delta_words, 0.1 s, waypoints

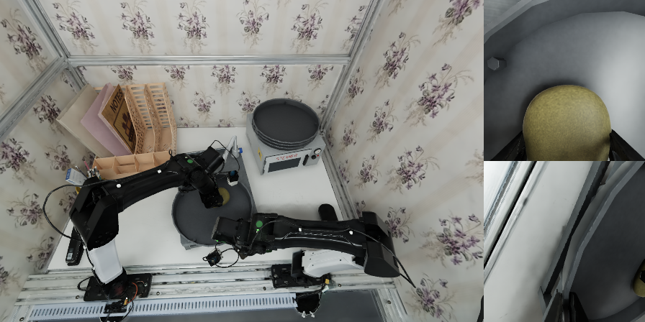R -5 733 257, -23 91 34, -54 -41 73, 5. L -80 737 414, 29 95 13, 37 1 -93, 68. Camera 844, 2 78 62, 100 -2 0

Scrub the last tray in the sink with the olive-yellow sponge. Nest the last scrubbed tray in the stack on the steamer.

R near 1 tipaway 0 close 5 L left 12 down 10 near 12 tipnear 4 tipleft 3 close 40
